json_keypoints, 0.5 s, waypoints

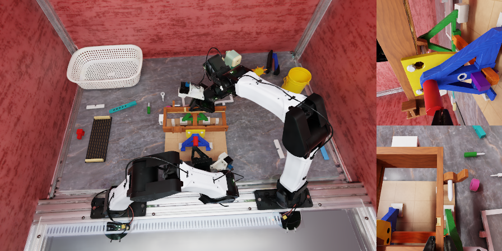R 326 14 151, 4 65 -76, 100 -4 1, 7. L 169 11 107, 96 20 -21, -23 9 -97, 0. Camera -133 34 831, 49 0 -87, -5 -100 -2
{"right": {"points": [321.9, -63.8, 241.8, 312.7, 15.0, 150.7, 339.9, 13.8, 151.1]}, "left": {"points": [54.5, -12.6, 132.1, 167.2, 12.2, 97.7, 171.7, 10.4, 117.1]}}

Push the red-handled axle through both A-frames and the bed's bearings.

{"right": {"points": [322.6, -64.4, 241.6, 317.3, 14.3, 150.7, 337.3, 13.4, 150.9]}, "left": {"points": [55.2, -15.1, 133.3, 167.9, 9.4, 98.8, 172.4, 8.0, 118.3]}}
